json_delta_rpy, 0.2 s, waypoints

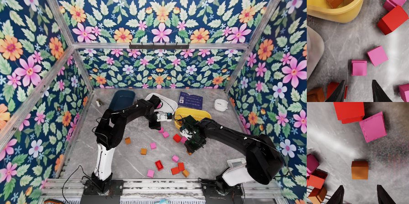R 190 -178 65, 0 0 -100, 55 -84 0, 52. L 341 13 64, 1 -40 -92, -100 -3 0, 45. Camera -152 50 875, 65 0 -76, 0 -100 0

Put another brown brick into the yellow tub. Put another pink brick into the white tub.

{"right": {"grip": 0.56}, "left": {"position": {"x": -0.2, "y": -0.1, "z": -0.2}}}
